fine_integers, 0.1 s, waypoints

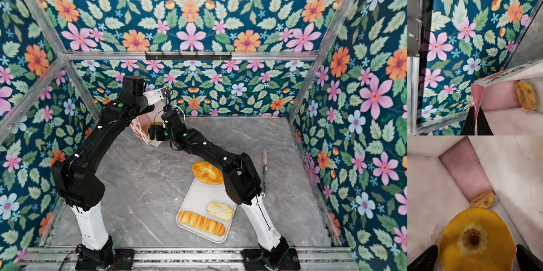R 481 142 190, 61 59 -52, 41 -80 -43, 92. L 553 183 322, 87 -1 -50, -47 -33 -82, 3. Camera -117 -53 890, 63 0 -78, 0 -100 0
48066,14238,18968,-22997,-2722,-10372,9229,55289,18325,32239,-18780,13463,-10967,326

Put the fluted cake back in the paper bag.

48391,14384,19997,-22708,-2633,-10650,9298,55301,18433,32450,-18711,13496,-11027,0
